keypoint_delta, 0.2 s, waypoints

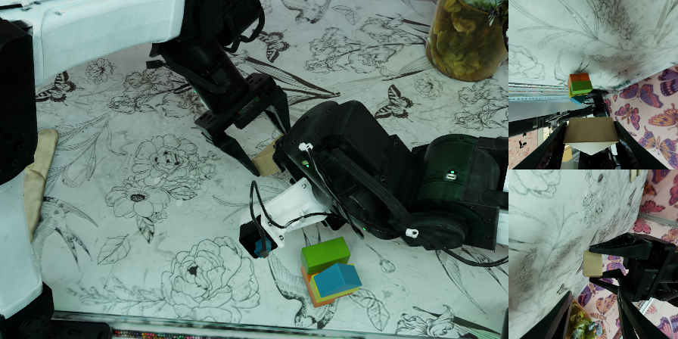R 56 509 348, -35 63 69, -57 -73 38, 57. L 26 548 389, 57 72 -39, 74 -26 62, 60. Camera 701, 1 83 55, 100 -1 0

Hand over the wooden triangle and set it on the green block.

R491515513497499497501507494 L500500500470511475530490525
